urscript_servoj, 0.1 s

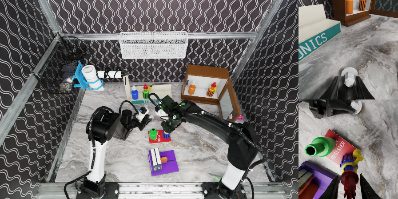R joints 42 103 85 -58 1 1, 289 -45 125, 18 16 -97, 67 -74 1, 36. L joints -19 126 46 58 36 13, 414 60 22, 52 -79 -32, -83 -55 1, 31. Camera -122 51 888, 62 1 -78, 0 -100 -1
servoj([0.7362, 1.7943, 1.4771, -1.0141, 0.0094, 0.0102]) # right
rq_move(157) # right
servoj([-0.3394, 2.2031, 0.8021, 1.0118, 0.6248, 0.2277]) # left
rq_move(171) # left

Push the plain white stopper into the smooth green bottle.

servoj([0.7371, 1.7811, 1.5371, -1.0841, 0.0096, 0.0110]) # right
rq_move(156) # right
servoj([-0.3462, 2.2078, 0.8087, 1.0239, 0.6225, 0.2243]) # left
rq_move(170) # left
